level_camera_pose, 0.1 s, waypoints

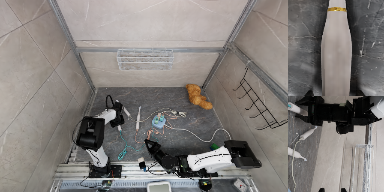R 22 692 238, -65 14 75, -12 -99 8, 17. L -206 872 445, -7 99 15, 92 1 39, 45. Camera 886, 0 76 65, 100 -1 0
R505673309435514575488401508017 L449718361493599515592501539045

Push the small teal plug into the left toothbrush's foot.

R506673310436513575488401507016 L449710361494598516592500538046
